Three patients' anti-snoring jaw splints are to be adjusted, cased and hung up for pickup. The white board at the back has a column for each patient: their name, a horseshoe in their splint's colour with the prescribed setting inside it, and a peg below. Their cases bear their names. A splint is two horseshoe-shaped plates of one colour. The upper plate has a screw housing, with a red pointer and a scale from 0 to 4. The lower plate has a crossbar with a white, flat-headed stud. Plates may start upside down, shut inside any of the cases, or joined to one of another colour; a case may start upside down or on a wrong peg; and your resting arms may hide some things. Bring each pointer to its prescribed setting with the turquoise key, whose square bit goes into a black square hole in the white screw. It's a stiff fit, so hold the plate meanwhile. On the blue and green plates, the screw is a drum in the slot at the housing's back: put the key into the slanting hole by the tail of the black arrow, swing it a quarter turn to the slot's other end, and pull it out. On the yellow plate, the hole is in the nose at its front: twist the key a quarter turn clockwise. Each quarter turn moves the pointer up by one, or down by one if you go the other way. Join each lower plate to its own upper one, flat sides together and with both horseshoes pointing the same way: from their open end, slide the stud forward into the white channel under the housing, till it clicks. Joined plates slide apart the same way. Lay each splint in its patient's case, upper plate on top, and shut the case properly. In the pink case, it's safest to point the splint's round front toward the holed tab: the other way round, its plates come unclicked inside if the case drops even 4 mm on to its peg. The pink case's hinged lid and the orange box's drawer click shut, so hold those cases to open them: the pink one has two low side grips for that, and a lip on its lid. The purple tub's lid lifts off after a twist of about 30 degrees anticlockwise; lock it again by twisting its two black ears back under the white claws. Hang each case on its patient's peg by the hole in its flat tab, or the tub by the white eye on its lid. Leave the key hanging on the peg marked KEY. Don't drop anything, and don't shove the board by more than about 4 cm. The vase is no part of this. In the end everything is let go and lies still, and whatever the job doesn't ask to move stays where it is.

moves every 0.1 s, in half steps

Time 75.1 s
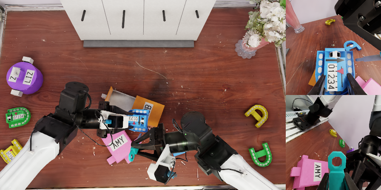C576 R496669250404525486472428564022 L494677273591541503495517402034

R496464516512502511490 L496516491493500504490
R495466513512502511490 L498514491493500504490
R495472511510502509490 L499510496
R496484507507500506490 L499508496
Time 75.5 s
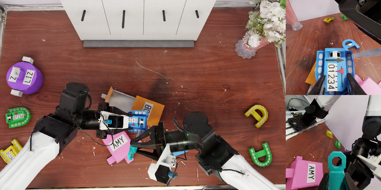C576 R496665251403521488476424561022 L494679272590543502495514401034

R499494506 L500506498
L500504498
R500506500
R500506498
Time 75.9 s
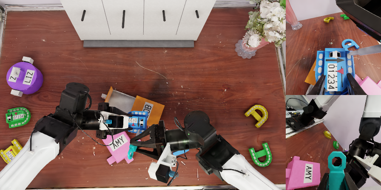C576 R496664252403520488477423560022 L494679272590543502495513401034

R500506498
R500506498
R500506498
R500506498
R500506500
R500506500
R500506500
R500506500
R500504498
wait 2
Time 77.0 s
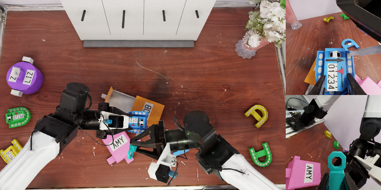C576 R496665252403520488477423560022 L494679272590543502495513401034

hold
L486496507500494502490
L473494516497486503490
L435484537491464512490
L403474556485446517490
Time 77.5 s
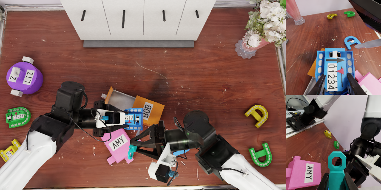C576 R496665252403520488476424560022 L488680275588546508504510401034

L375462569480430522490
L367458576476422523490
L367478576474418522490
L368502572470416521490
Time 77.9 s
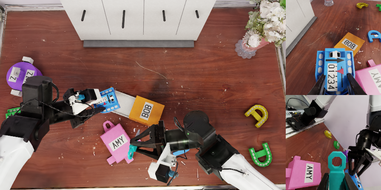C576 R496665252403520488476424560022 L468676287575557534540503408034

L372542564468414521490
L374564567470414519490
L377582570478426515490
L375596571482438512490
